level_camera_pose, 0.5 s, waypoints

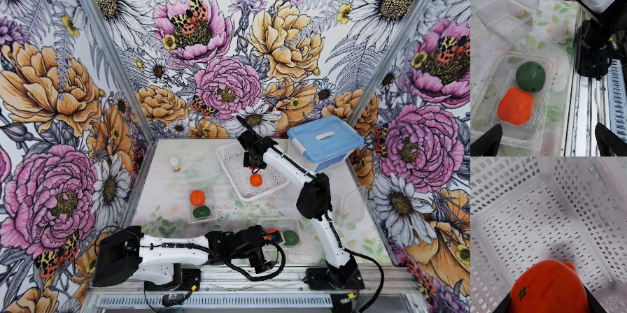R 92 759 581, 3 90 42, 99 2 -12, 53. L 129 761 201, 77 61 17, 21 1 -98, 93. Camera 891, 0 77 64, 100 0 0
R523690395503590542599502488053 L532690300577561517521501402093

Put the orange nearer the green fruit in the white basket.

R524709406504590544599501488048 L532690300577561517521501402094
